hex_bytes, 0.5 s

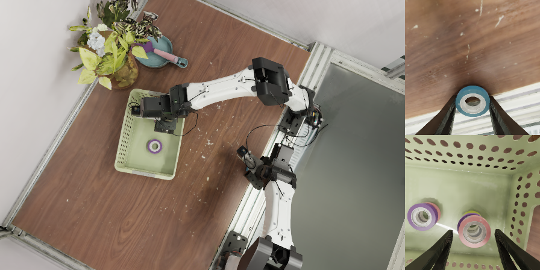R -152 891 205, -36 93 3, 7 -1 100, 69. L 187 928 17, -14 98 13, 72 1 69, 53. Camera 942, 0 99 16, 100 0 0

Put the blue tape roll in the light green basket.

84084C5DE8007F67FF48D99E71D56A859864745DD7
